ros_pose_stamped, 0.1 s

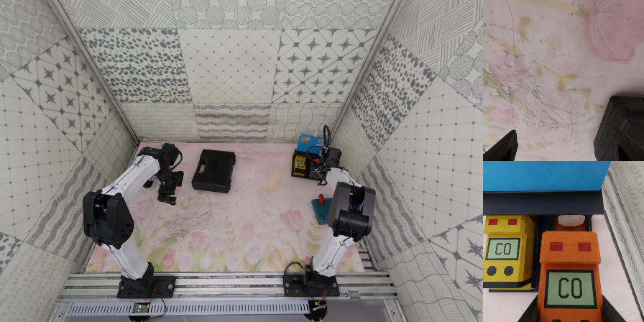R 471 -430 78, 59 -14 -79, -23 -97 0, 52. L 326 235 122, -3 -6 -100, 100 -8 -2, 92. Camera -106 -40 878, 63 -1 -78, -1 -100 1
right_pose: {position: {x: 0.4713, y: -0.4305, z: 0.0778}, orientation: {x: 0.940, y: -0.111, z: 0.321, w: 0.039}}
right_gripper: {position: 0.0520}
left_pose: {position: {x: 0.3261, y: 0.2347, z: 0.1223}, orientation: {x: 0.735, y: 0.678, z: -0.029, w: 0.013}}
left_gripper: {position: 0.0920}

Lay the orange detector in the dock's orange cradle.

right_pose: {position: {x: 0.4802, y: -0.4365, z: 0.0748}, orientation: {x: 0.935, y: -0.116, z: 0.333, w: 0.039}}
right_gripper: {position: 0.0403}
left_pose: {position: {x: 0.3261, y: 0.2346, z: 0.1224}, orientation: {x: 0.735, y: 0.677, z: -0.028, w: 0.013}}
left_gripper: {position: 0.0925}
